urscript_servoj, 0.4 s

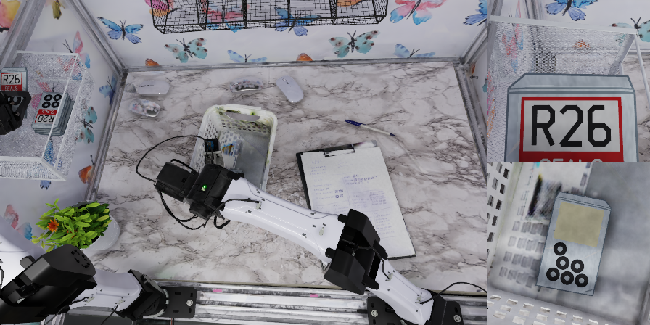R joints 68 135 132 -74 25 58, 255 135 149, 46 5 -89, 12 -99 1, 75. L joints 46 91 118 -69 37 28, 330 500 416, 84 1 -54, 1 -100 1, 57. Camera 0 -5 854, 41 12 -90, 5 -99 -11
servoj([1.1866, 2.3479, 2.3052, -1.2890, 0.4332, 1.0046]) # right
rq_move(52) # right
servoj([0.7963, 1.5939, 2.0582, -1.1981, 0.6515, 0.4819]) # left
rq_move(101) # left

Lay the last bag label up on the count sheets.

servoj([1.1699, 2.3871, 2.2933, -1.2255, 0.4613, 1.0275]) # right
rq_move(38) # right
servoj([0.7656, 1.6118, 2.0443, -1.2192, 0.5398, 0.5200]) # left
rq_move(131) # left
